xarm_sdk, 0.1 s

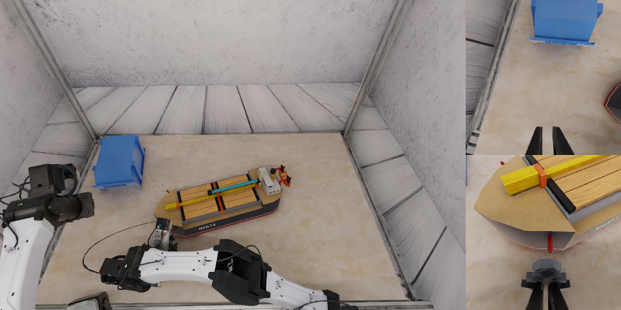R 203 147 68, 75 -13 -65, -21 -98 -4, 7. L 261 373 202, 53 14 -84, 23 -97 -2, 9. Camera -136 -49 865, 66 -1 -75, -2 -100 -1
right.set_servo_cartesian([202.9, 146.6, 68.3, -176.8, -49.7, -14.3])
right.set_gripper_position(66)
left.set_servo_cartesian([260.9, 373.1, 202.0, -179.0, -33.3, 12.6])
left.set_gripper_position(86)

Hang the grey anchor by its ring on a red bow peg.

right.set_servo_cartesian([206.4, 146.0, 64.4, -177.1, -54.0, -11.6])
right.set_gripper_position(0)
left.set_servo_cartesian([261.0, 373.1, 202.2, -178.9, -33.3, 12.4])
left.set_gripper_position(80)
